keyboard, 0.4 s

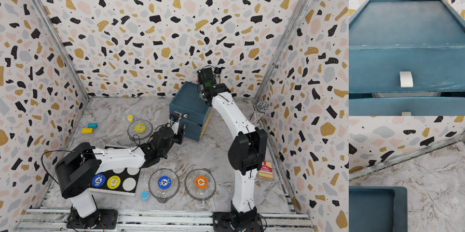R 200 606 662, 36 61 70, 91 -4 -42, 43. L 25 657 501, 43 20 88, 90 -1 -43, 36. Camera 866, 0 77 64, 100 0 0

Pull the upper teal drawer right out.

R> a2 f18 i1 L> d12 f8 w30 k1 q1 j1
